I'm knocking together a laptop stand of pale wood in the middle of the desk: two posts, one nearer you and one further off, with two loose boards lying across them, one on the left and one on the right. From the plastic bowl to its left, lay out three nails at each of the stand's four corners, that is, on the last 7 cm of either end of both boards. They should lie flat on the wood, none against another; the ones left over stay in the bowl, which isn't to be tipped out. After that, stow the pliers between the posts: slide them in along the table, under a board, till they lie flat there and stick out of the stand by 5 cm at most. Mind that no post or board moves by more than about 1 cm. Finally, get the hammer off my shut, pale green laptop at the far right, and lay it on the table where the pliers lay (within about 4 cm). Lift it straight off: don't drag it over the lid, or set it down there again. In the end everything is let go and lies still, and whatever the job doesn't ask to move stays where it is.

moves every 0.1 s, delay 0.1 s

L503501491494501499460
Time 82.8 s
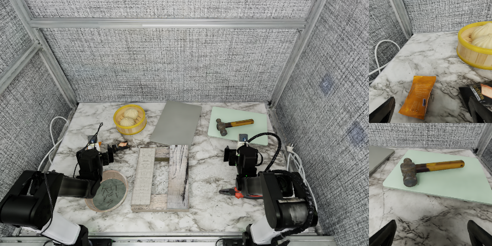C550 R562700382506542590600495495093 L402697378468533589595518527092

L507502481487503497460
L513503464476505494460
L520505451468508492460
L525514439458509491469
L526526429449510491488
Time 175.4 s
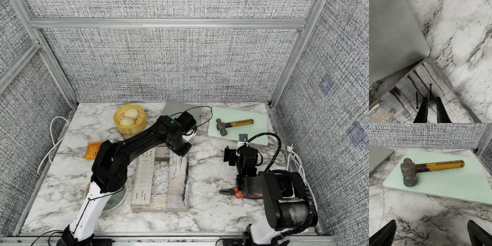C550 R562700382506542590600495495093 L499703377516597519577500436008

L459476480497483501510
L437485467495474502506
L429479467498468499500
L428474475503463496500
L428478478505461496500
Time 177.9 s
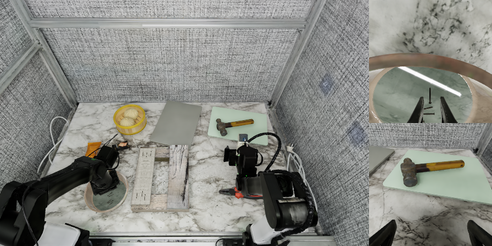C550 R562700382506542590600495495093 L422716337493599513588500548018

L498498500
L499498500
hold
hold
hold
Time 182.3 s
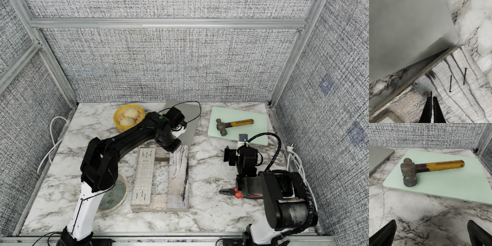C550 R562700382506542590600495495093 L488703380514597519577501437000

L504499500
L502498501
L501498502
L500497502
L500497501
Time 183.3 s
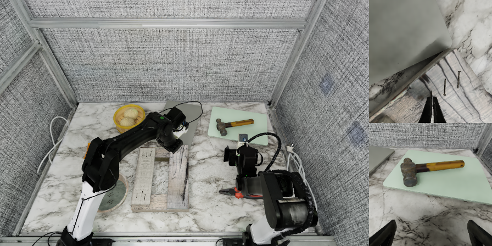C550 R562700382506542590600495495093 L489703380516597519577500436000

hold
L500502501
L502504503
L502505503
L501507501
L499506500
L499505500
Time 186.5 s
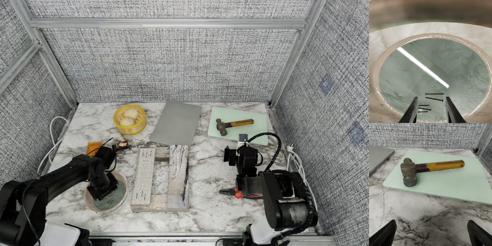C550 R562700382506542590600495495093 L423716332500600500573500569032

L499499501
L498499498
L497500497
L497500497
L497500497
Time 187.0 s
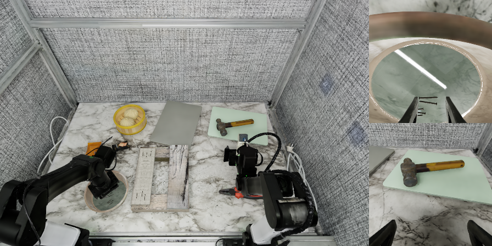C550 R562700382506542590600495495093 L423716333501600502572498569032

L498499497
L499499497
L499499498
L499499498
hold
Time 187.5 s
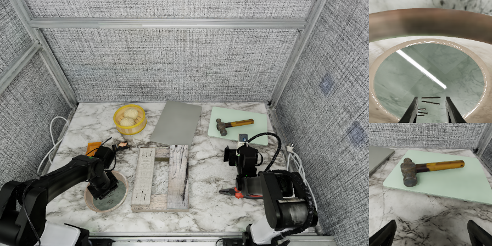C550 R562700382506542590600495495093 L423716332501600501572499570032

hold
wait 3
L501502500498501501500
L501504501497501501500
L501506501496501501500
L501508501496501501500
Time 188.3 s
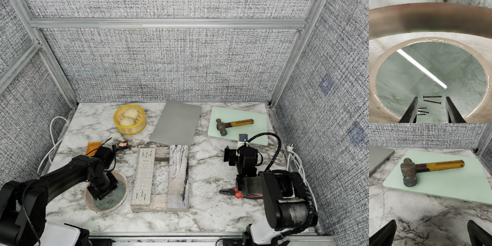C550 R562700382506542590600495495093 L423716331500600499572501570032

L502505503497501501500
L502505503
L502505503
L502505504
L502505504498501501484
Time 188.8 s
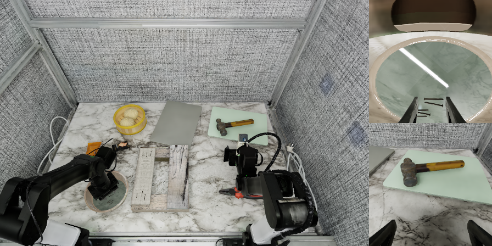C550 R562700382506542590600495495093 L423717331500600497572502570032

L502505504498501501484
L499505501498501501491
L498505500499500501493
L499495501501500501493
L500484500502501501493
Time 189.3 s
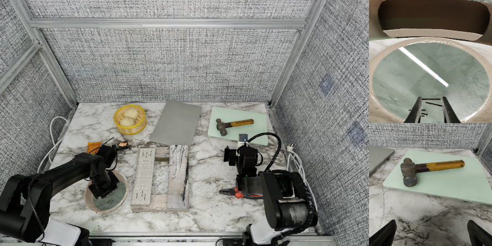C550 R562700382506542590600495495093 L423717332500600496572502570023

L499470501506508503490
L499456502510515505490
L499450504513521507490
L499453502512524509490
L497470499506518508490
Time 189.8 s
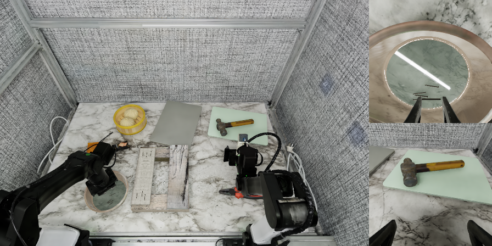C550 R562700382506542590600495495093 L424706333497600507579498561023

L496483498502512506490
L496491499501506504490
L498493501501504502490
L500492503502503501490
L501492503502503501490
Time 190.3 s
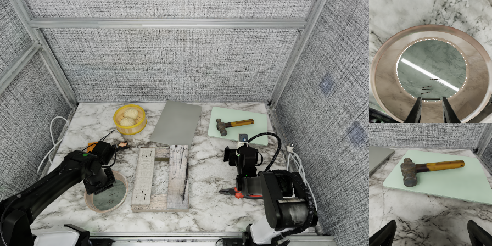C550 R562700382506542590600495495093 L422702332492599509586502552023

L501493503503502500490
L501495503
L500497501
hold
hold
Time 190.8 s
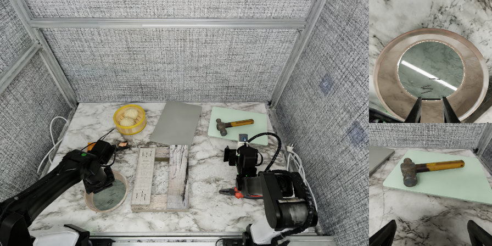C550 R562700382506542590600495495093 L423700333492599511587501550023

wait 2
L511500499499509500504
L522499497498518501490
L539498495497531501493
L549499493496540502493
L554501491495545503493
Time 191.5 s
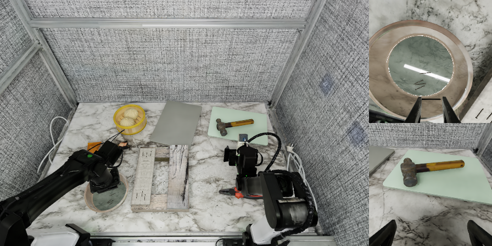C550 R562700382506542590600495495093 L433698332495599513597502525023

L556502490494548503490
L555501490494548503490
L556501490493549502490
L556502488493550502490
L557502487493551502490
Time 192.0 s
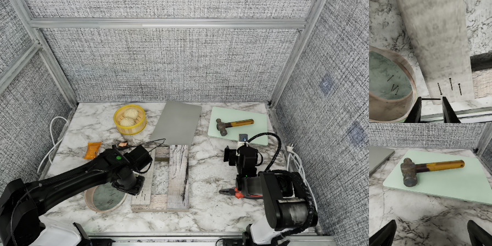C550 R562700382506542590600495495093 L454697330498599511594506468023

L556503486493551503490
L556503487492551503490
L556503487492552503490
L555504486492552504490
L552507484492553504490
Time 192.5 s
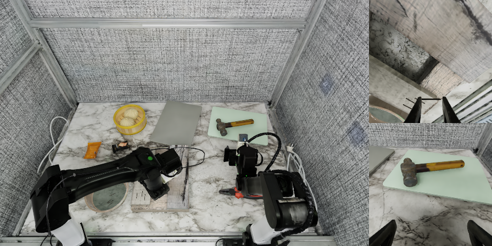C550 R562700382506542590600495495093 L478696327500600508555506417023

L550509484492553505490
L534520486493539503490
L521528488494526502490
L506526491495514501490
L503520494495507501490
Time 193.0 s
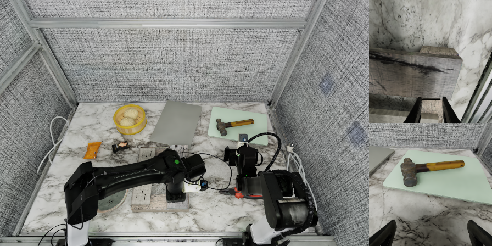C550 R562700382506542590600495495093 L494699324500600504506504400023

L503516494495503500490
L502514494495502501490
L501514494495501501490
L501514494495500501490
L500513494496500501490
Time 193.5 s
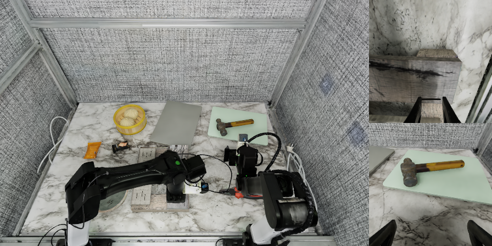C550 R562700382506542590600495495093 L494701324500600503503503400023

L500508496
L500503498
hold
hold
hold
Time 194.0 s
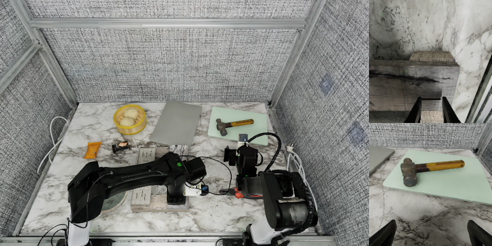C550 R562700382506542590600495495093 L494703323500600500503500400023

hold
L500502500500500501504
L501504501500500501490
L501505501500500501493
L501505501500500501493
L501503501500500501493
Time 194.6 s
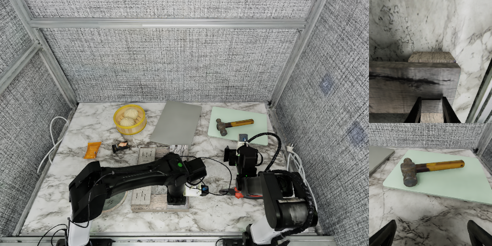C550 R562700382506542590600495495093 L494704323499600500503500400023

L501502501
L501501501500500501514
L501500501500500500507
L502499501
L502499501
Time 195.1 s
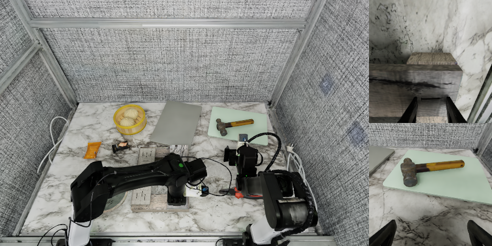C550 R562700382506542590600495495093 L494705323498600499503499400030

L501489502
L500479502
L481474504500496500488
L459474506500492500488
L434480507500488500493
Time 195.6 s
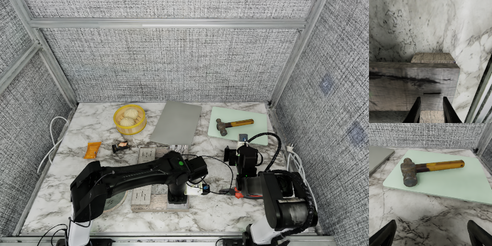C550 R562700382506542590600495495093 L492702323498600499504499400019

L421483511501485498500
L420487513502484497500
L424492513502485496500
L427496513502486496500
L427497513503487496500
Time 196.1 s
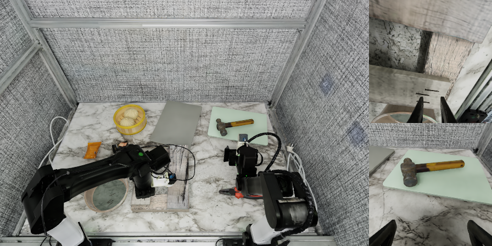C550 R562700382506542590600495495093 L459698327498600498528498404018

L427497512503488496500
L427497511503489496500
L436506509503491497500
L446516506502494498500
L468531503502499500500
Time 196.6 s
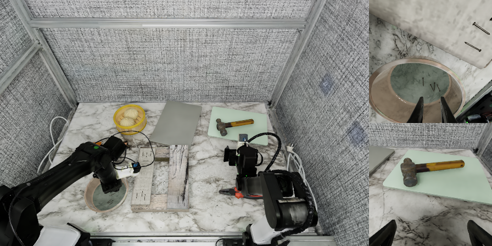C550 R562700382506542590600495495093 L432700331501600499547499412018

L484540503502502501500
L496539505504503501500
L499535507504502501500
L499520509506501501500
L499509509506501501500
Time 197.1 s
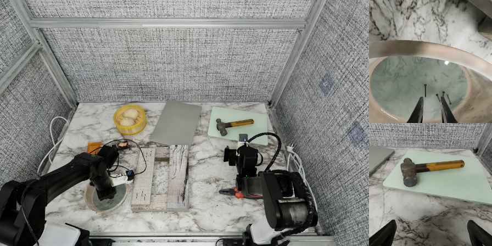C550 R562700382506542590600495495093 L426715330501600497548497412018

L499502507505501501500
L499500503503501501500
L498500500
L497501499
L498500499
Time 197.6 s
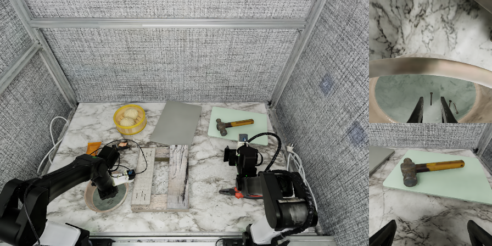C550 R562700382506542590600495495093 L426716332500600501548500412018

hold
hold
hold
hold
hold
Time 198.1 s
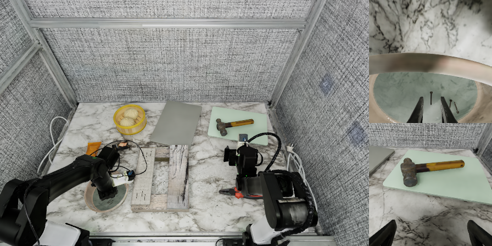C550 R562700382506542590600495495093 L425716332500600501547501412018

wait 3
L500503501498500500500
L501505502497500501500
L501507502496500501500
L501508502495500501500
L502505504497500501500
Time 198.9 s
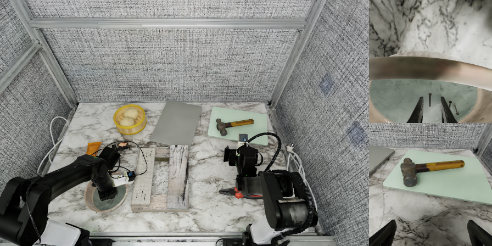C550 R562700382506542590600495495093 L425717331499600498547499412018

L501504503
L501505503
L501505503
L501505503498500500482
L501505503498500500482
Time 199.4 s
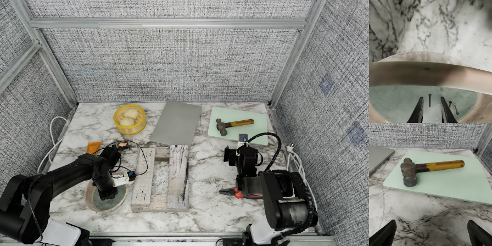C550 R562700382506542590600495495093 L425717332498600498547499412012

L502505501497500500494
L501505498
L501494498499499499500
L501484498501499498500
L502470499504492494500
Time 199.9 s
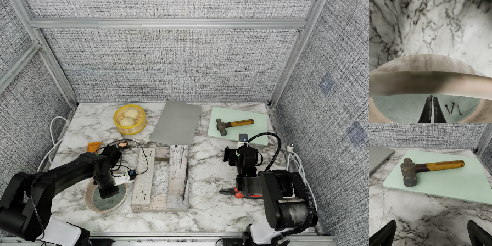C550 R562700382506542590600495495093 L425717332497600497547498412001

L503456501507485491500
L503450502509479488500
L502452501508475487500
L501470497503481490500
L501483496500488494500
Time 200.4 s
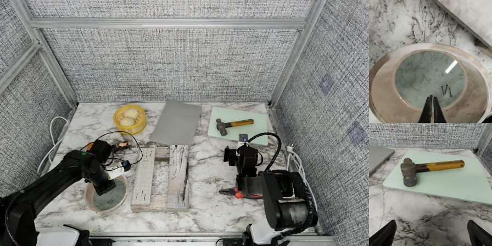C550 R562700382506542590600495495093 L426703334507599508560502420001

L501492497498493496500
L501493499499495497500
L501493501500496498500
L501493502501496498500
L500494503501497498500
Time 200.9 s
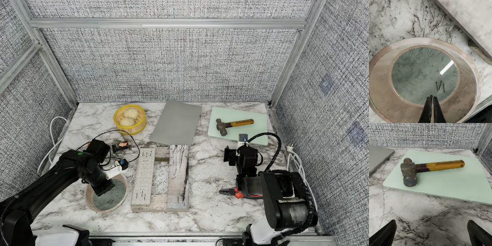C550 R562700382506542590600495495093 L426701332509599507566499425001

L500496502
L500497501
hold
hold
hold
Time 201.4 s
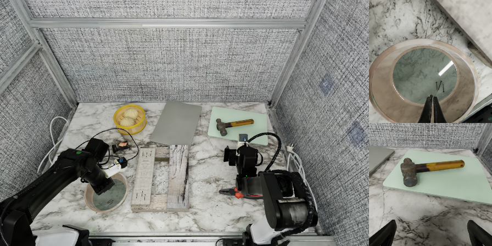C550 R562700382506542590600495495093 L426700332510599507567498426001

hold
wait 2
L512499499500497501500
L523499497499493501500
L545498494498485502500
L558499492497477503500
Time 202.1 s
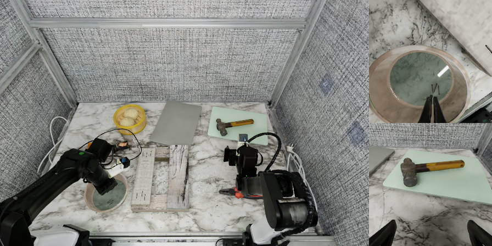C550 R562700382506542590600495495093 L431699332511599508568498427001

L569501491495469504500
L572502492494463505500
L574501493495459505500
L574501492495457506500
L573502491496457506500
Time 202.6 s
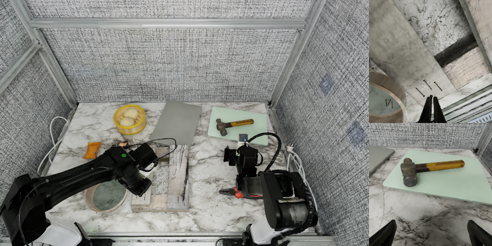C550 R562700382506542590600495495093 L464697328508600504585495448001

L572503490495458507500
L566506490495460508500
L560509489495462509500
L537520490496471508500
L517531492497479507500
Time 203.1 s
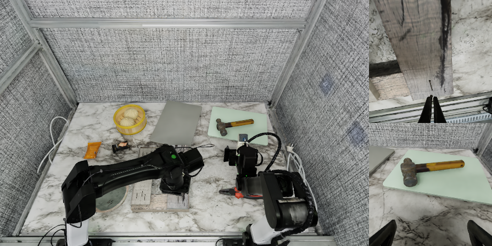C550 R562700382506542590600495495093 L500696325506600501599494491001

L498529494498487507500
L495522497499493505500
L495518498500496505500
L494517499500498505500
L494515499500499505500
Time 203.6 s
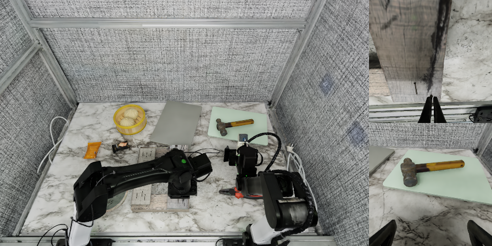C550 R562700382506542590600495495093 L501699324505600500600495502001

L493515499500499505500
L494514499500500505500
L496510500500500504500
L497505501
L498501501
